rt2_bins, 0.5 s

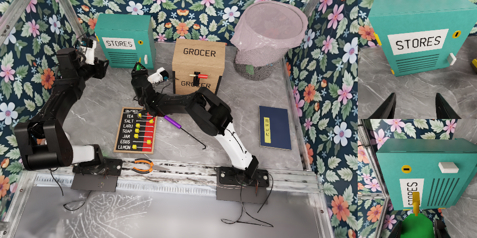R 402 167 179, 95 30 -7, -6 -4 -100, 36. L 390 318 218, 88 -19 -44, -21 -98 0, 49. Camera -197 -49 878, 46 3 -89, 7 -100 0

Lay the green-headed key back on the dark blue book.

0 77 93 171 113 137 119 173 128 128 128 128 128 128 120
